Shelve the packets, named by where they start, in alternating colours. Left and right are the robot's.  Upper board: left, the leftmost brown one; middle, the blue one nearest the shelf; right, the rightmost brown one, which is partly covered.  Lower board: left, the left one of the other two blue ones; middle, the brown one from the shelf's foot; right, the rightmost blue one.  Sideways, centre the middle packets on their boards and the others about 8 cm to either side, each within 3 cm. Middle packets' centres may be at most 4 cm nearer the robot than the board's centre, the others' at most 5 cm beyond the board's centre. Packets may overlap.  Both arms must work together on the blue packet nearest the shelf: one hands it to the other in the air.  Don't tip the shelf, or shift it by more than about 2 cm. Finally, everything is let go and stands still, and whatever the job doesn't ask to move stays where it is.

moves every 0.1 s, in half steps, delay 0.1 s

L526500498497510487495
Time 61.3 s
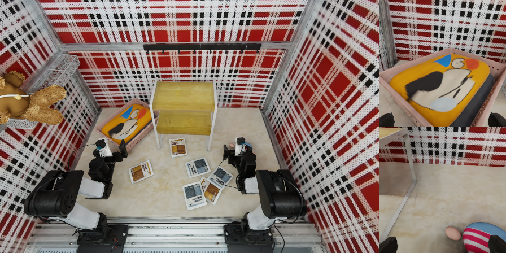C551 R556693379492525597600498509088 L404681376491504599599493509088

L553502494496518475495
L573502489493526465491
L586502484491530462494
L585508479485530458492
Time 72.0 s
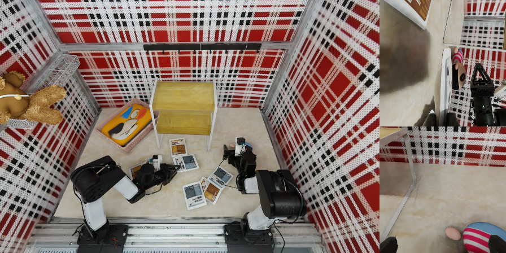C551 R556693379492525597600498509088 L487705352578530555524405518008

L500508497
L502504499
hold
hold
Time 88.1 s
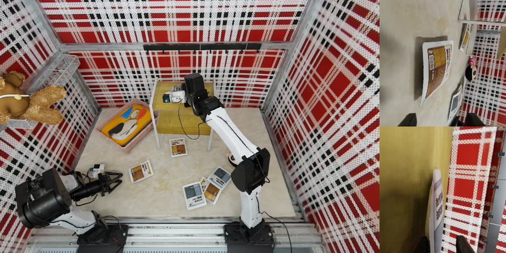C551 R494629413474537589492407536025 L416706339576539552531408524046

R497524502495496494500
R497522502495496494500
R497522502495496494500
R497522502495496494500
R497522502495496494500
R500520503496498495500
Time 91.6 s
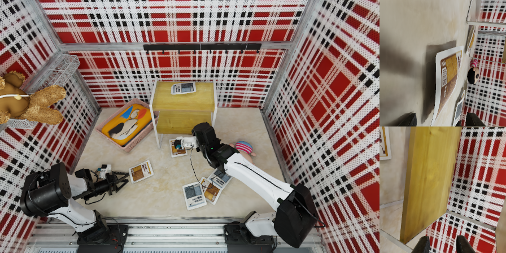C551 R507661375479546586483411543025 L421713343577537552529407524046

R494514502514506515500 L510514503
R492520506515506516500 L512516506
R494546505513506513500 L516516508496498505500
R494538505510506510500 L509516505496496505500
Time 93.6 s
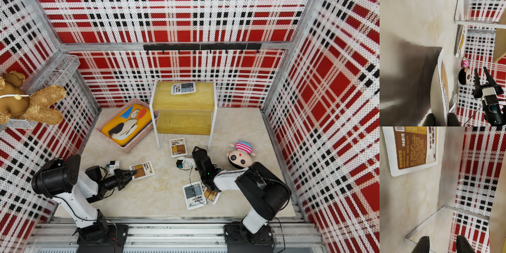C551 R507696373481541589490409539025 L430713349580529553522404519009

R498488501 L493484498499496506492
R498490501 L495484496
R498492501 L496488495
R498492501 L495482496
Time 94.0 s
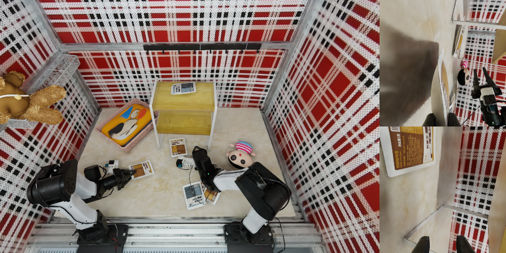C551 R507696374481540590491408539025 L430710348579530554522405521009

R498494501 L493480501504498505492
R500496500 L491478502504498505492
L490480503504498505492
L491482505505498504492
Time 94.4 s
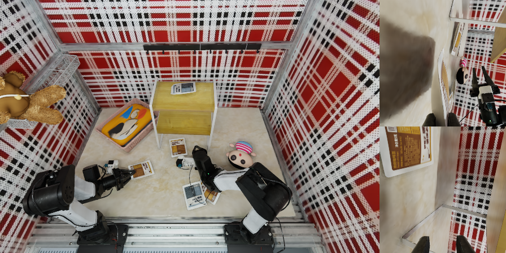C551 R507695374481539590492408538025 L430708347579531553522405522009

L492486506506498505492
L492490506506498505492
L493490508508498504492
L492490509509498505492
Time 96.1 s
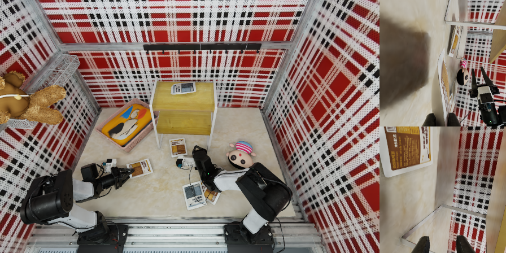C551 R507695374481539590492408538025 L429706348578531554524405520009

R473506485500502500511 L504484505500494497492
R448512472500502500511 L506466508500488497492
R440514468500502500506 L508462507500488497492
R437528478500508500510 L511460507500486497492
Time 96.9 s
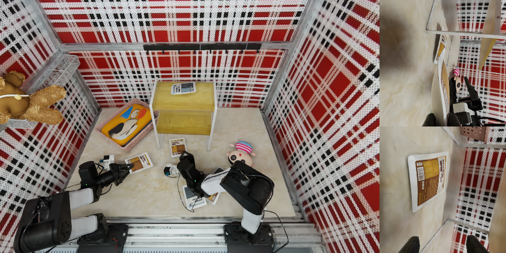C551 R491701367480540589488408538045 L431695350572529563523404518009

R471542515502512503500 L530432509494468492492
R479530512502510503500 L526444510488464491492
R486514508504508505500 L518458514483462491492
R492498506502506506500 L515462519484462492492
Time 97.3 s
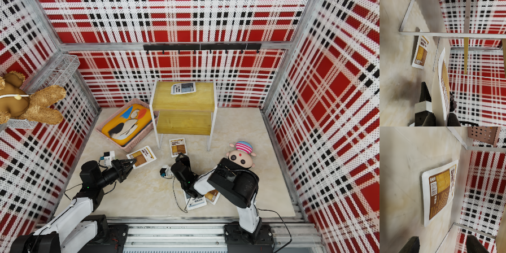C551 R488707368483540590489408539045 L438682350566525571520403516009

R495498506502506506500 L512456521487462493492
R494500505501504504500 L512452521491462495492
R494502505 L513448520494462495492
R495502504 L513446520496460495492
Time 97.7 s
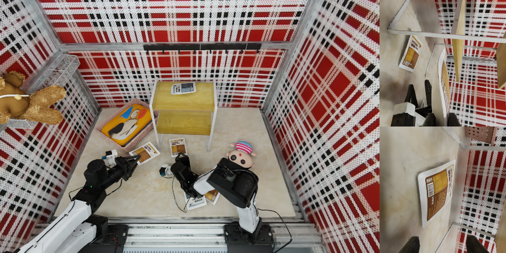C551 R487706368483539591492408538045 L444674351558527577517404521009

R498506501 L513446520496460495492
R500506497 L512444521499460496492
R499504498 L512442521499460496492
L512442521501460494492
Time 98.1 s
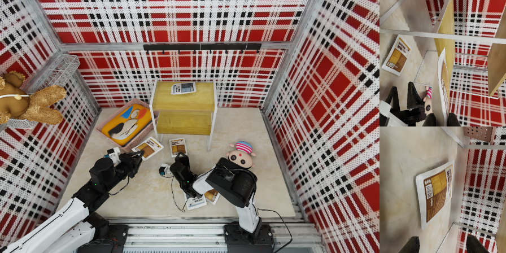C551 R487706368484539591493408538045 L449666351550525583514403521009

L513446520499460496492
L518440519499456496492
L524430517502454496492
L525424516504454495492
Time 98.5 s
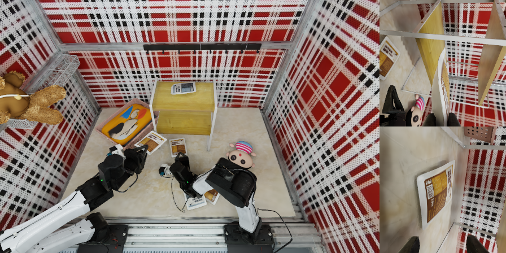C551 R487706368484539591493408538045 L456656353539525589511403523008

L524426517504452495492
L519428515505452496493
L524428514505452496493
L524432514503454498493
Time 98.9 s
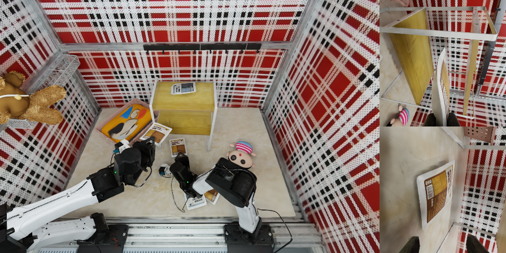C551 R487706368484539591493408538045 L464644355524523594506403522008

L524434514502454499493
L523436513503456500493
L515438519504456502493
L510440525502456503493
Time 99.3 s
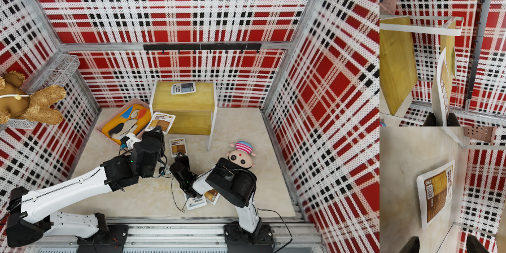C551 R487706368484539591493408538045 L471630357507520598500402520008

L501450527501460504493
L497476545499472506493
L494504563499482508493
L493520556499488508493
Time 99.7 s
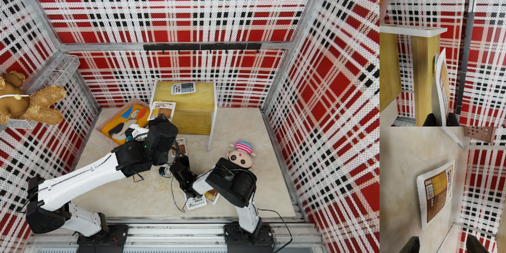C551 R487706368484539591493408538045 L474620363492519598496402518008

L504518568499494506493
L517508573
L519502564
L518502572
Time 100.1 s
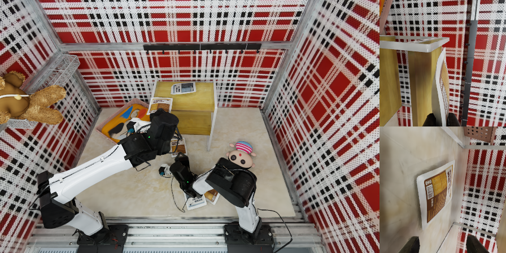C551 R487706368484539591493408538045 L471623375486520597499402520008

L521502575
L519500566
L518506572
L521508570
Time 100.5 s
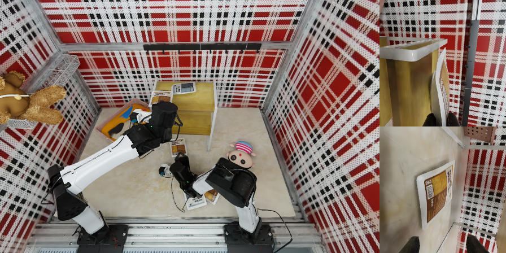C551 R487706368484539591493408538045 L472623384486520597499402520008

L521506562
L517516555
L517522545
L516518533
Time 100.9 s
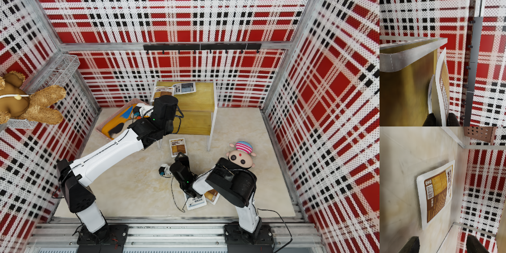C551 R487706368484539591493408538045 L473624392487520597499402520008

L515522532
L514520527
L512524526
L512532521502500499514
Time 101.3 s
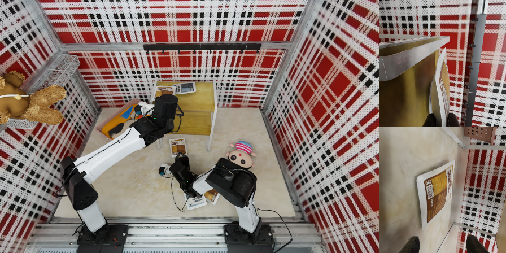C551 R487706368484539591493408538045 L473625395488520597498402520008

L512538516500500500506
L513538513
L511538511498500501509
L510538513498500501512
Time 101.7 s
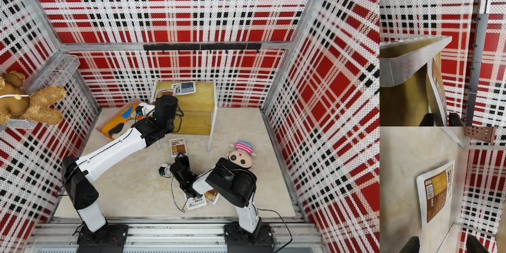C551 R487706368484539591492408538045 L473627396488519597498402519019

L509540511498500501507
L509532511
L507526509
L507520509
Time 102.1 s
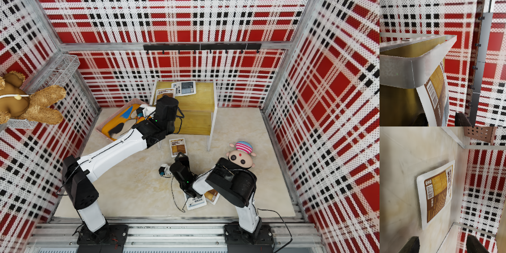C551 R487706368484539591492408538045 L474630396488520597498402520025

L507522509
L507522509
L507522509
L506522508
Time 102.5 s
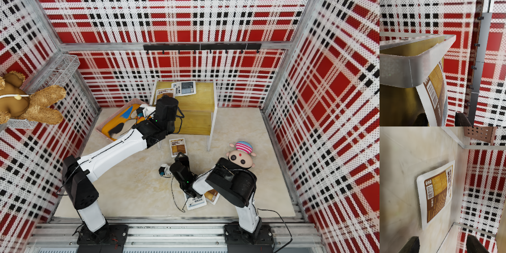C551 R487706368484539591492408538045 L474630397489519598498402519025

L505520506
L501510504
L500508503
L498508501
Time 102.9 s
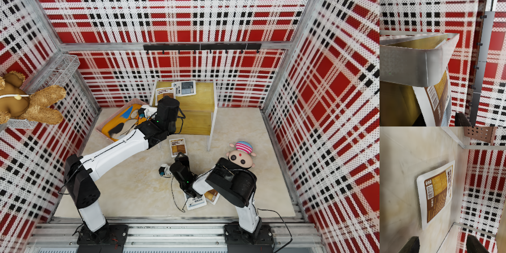C551 R487706368484539591492408538045 L475631397489519598497402519025

L498508501
L500508500
L500508500
L500506500
L500506500
L500508500
L500506500
L500506500
R497520512 L496506485
R493540523500502497500 L493506472
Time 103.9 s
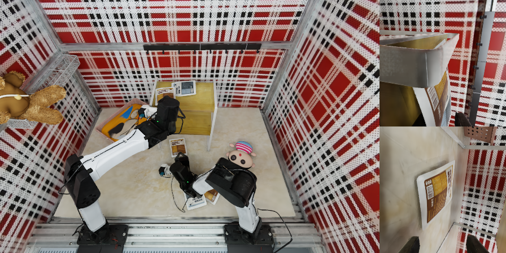C551 R487707368484539591492408538045 L475631397488519598497402518025

R489546529 L489504447
R493536531 L482502425496500505500
R493514531505500506500 L479478418495506506500
R497518528 L477454422494514505500
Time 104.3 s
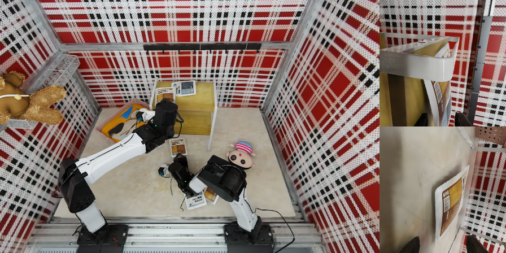C551 R485713373485539591491408538045 L473632390488519598498402519025

R501516517 L480452445497512502500
R502518519 L479448450498526497500
R503522520 L482448454499540493500
R500520533502500496500 L479452453499552493500
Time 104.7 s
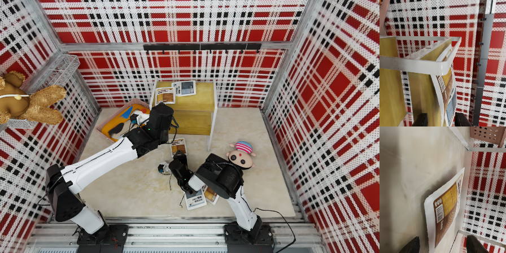C551 R484713376484537592494407536045 L470631385494524597503403524025

R501518537506500498500 L476446453500556490500
R501516540510498497500 L481454456503560490500
R501512540510498497500 L493466455501564492500
R504512528508498497473 L501482456501566492500
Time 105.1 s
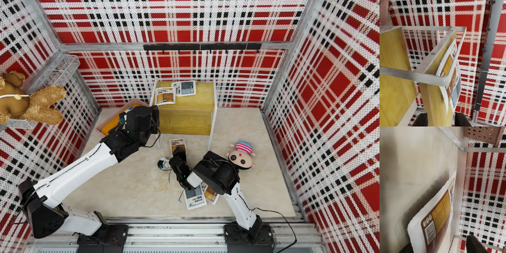C551 R483713383484532593495405531045 L464631380515529594508404528025

R504514512502498496473 L507484457502568493500
R506512501500498497467 L512486457504570492500
R505514496498498497481 L517484456507570492500
R506510495498500497490 L522470460511554491500
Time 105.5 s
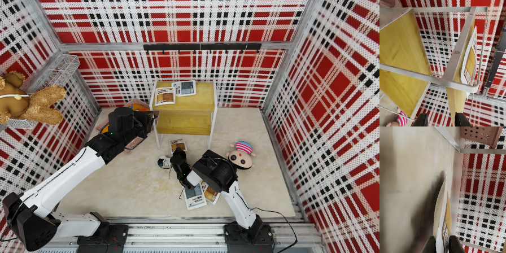C551 R482713385483530594494404529009 L460639378542537583516407534025

R506506495498500497492 L527454464514538489500
R508496494498500497493 L525438468517526489500
R508486494498500497493 L518434474520516490500
R508486494498500497494 L513436477518512491500
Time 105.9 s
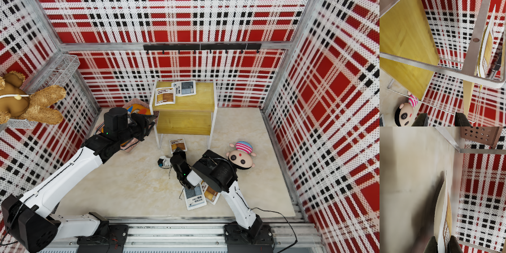C551 R482713385483530594494405529007 L462641376552539576520408534025

R507478492 L508436481518508491500
R507472492 L503440485518506491500
R507468492 L502452493514502492500
R508464494 L503470500509502495500
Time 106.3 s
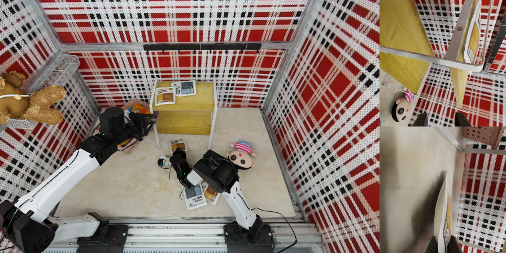C551 R482713385484532593492405531007 L462636374555534576518406528025

R508464494 L502486503
R509466493 L502492503
R509470493 L502494503
R508476494 L501498504
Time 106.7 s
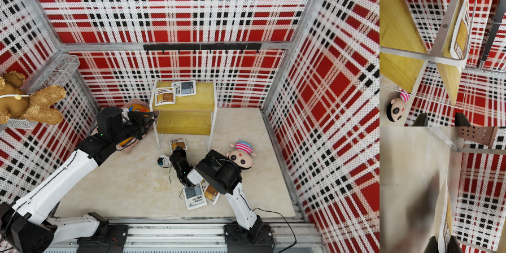C551 R483709385484532593492405531007 L463633374556530577517405525025

R508480494 L501502504
R506482495 L502506503
R506482495 L501508502
R506480495 L501508502
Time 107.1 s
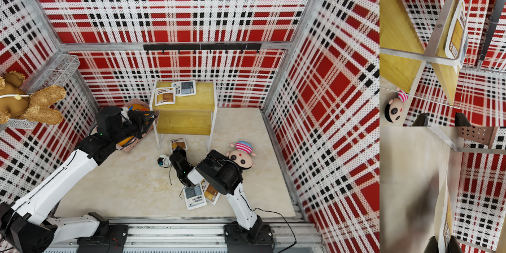C551 R483709384484532593492405531007 L463632374557530577517405525025

R505480496 L501506502
R503486498 L501506502
R502494499 L500504500
hold
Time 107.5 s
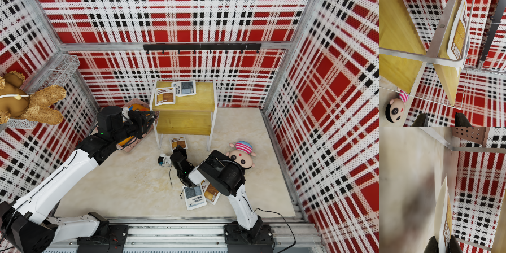C551 R483706384484531594493405530007 L463632374556530577517405525025

hold
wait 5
R503472468498504501494
R505440435496508501494
R510410409493512501494
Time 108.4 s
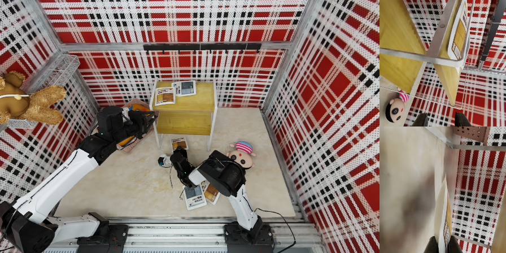C551 R484704380485532593492405531006 L463633374556530577517405525025

R515396402492516503494
R530408405489520499494
R545432404483524491494
R554436413482522486494
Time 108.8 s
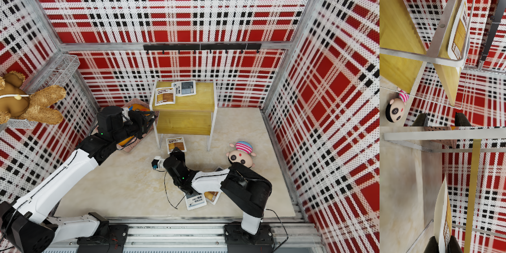C551 R483683364487531594499405532006 L463633374556530577517405525025

R551420422485522487494
R548414480490518490494
R543420530493514491494
R534462570493510488494
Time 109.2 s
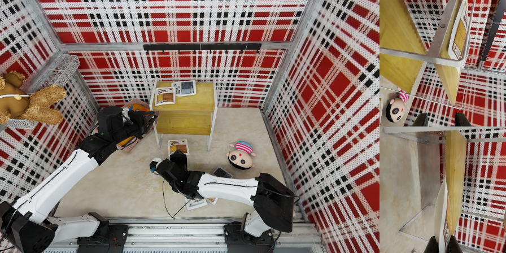C551 R487669356492535593500406535006 L463633374556531577517405525025

R525492587493506488494
R505508565494498489494
R489516567494494492494
R481508576496492495494
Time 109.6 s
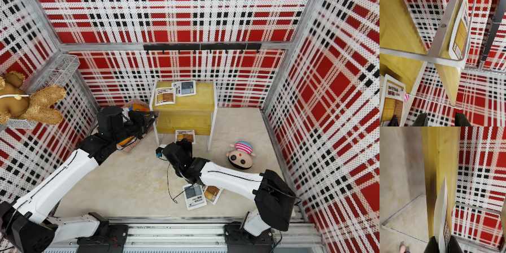C551 R493666367500537593499407537006 L463633374556531577517405526025

R477498568498494501494
R482494578
R483494582500494503494
R481496570501494502494
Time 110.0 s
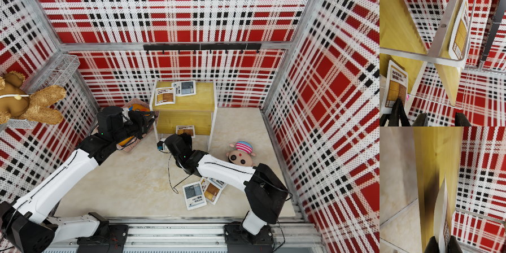C551 R493667377500539592497408539006 L463633374556531577517405526025

R485498578501494502494
R483500582501494502494
R481496570501494502494
R486498579501494502494
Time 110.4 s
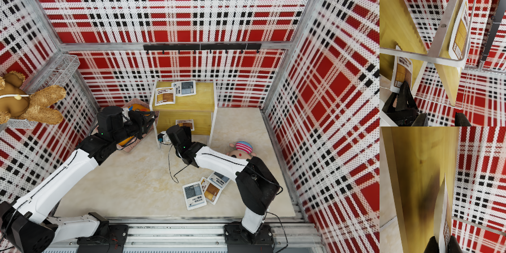C551 R492667388500539592497408539006 L463633374556531577517405526025

R487498581501494502494
R484498574501494502494
R488506570
R488510563
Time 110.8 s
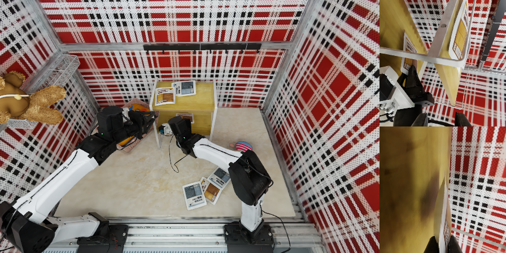C551 R492667398500539592497408539006 L463633374556531577517405526025

R486510557
R489514551
R490518543
R489516539
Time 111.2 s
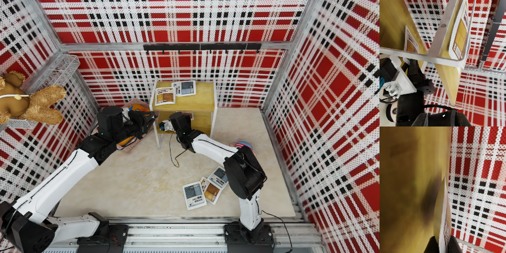C551 R492669405499539592497408539006 L463633374556531577517405526025

R491518530500496503514
R491516525502496503507
R492518519
R494524518501498502510
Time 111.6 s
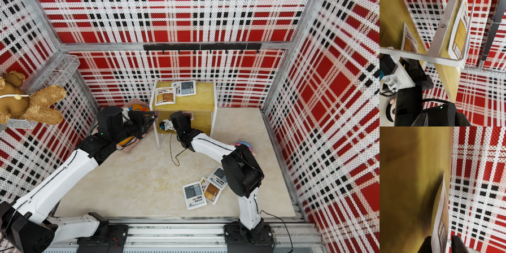C551 R491670407498539592497408539015 L463633374556531577517405525025

R497534515498498501512
R497542512497498500507
R499540511
R500536513
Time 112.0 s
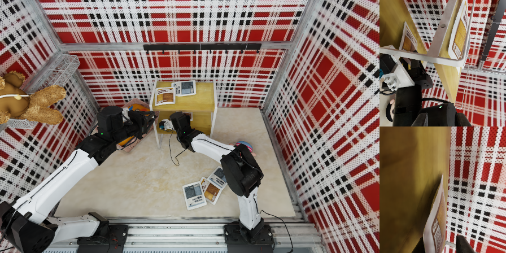C551 R491670407497537593498407537025 L463633374556531577517405525025

R499528511
R499526511
R499528511
R499528511
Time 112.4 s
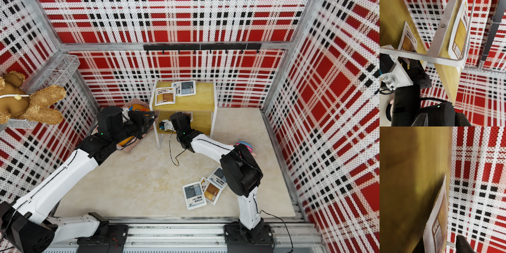C551 R491671408497537593498407537025 L463633374556531577517405525025

R500526510
R499516506
R500504503
R498496501
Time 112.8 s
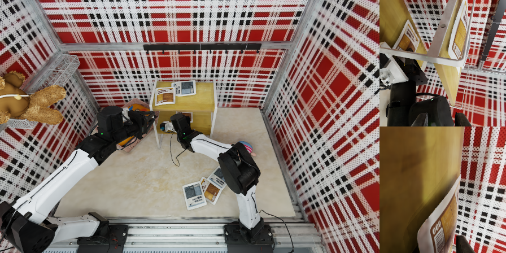C551 R491675409497539592497408539025 L463633374556531577517405525025

hold
hold
hold
R501498489 L511522481500506500500
R502498476 L522544463498514501500
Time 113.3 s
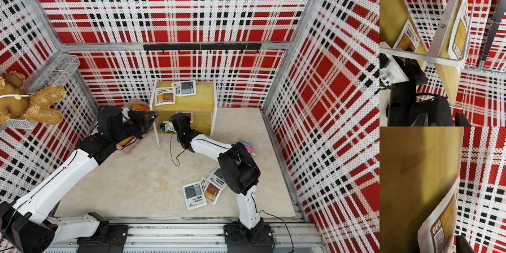C551 R490675409497539592497408539025 L463633374557531577517405525025

R502498470 L526552455498516501500
R507494457 L526550455500520500508
R504494444 L524546453504522499508
R502492435 L523548452506522498505
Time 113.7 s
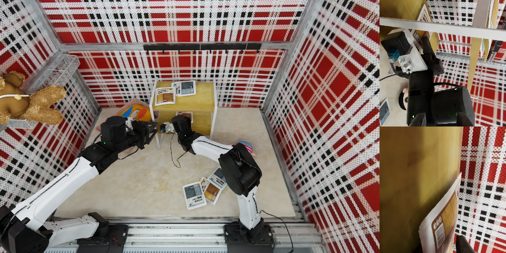C551 R491675406497537593498407537025 L466643366561535571521406528030

R515474435 L526552449507524499500
R530454438 L526550449507526499500
R543438441 L526548452507524499500
R556436441 L523548452508524497507
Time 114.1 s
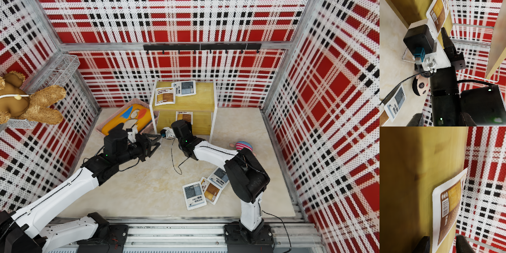C551 R494672397496539592496408539025 L469656356569537562525407527033

R567448440 L525548450508524497507
R576464438 L523548452508526497500
R556478454 L521526468508520497500
R558480457 L521526468508520497505
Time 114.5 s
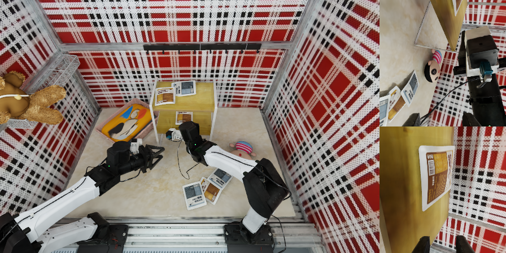C551 R502665389496538593497407538025 L471665349575538554528408526039

R560484453 L522532463509520498505
R574484442 L522552453507524499500
R555480457 L517538466506518498500
R554480458 L517534469508518497500
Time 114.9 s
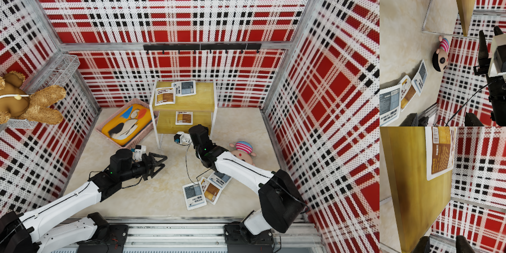C551 R512664383497538592498408538025 L473673342579539547531408524044

R557490453 L521534466509520495500
R573498443 L524552456506522498500
R554492455 L518540468504518499500
R552490457 L519540472506518498500
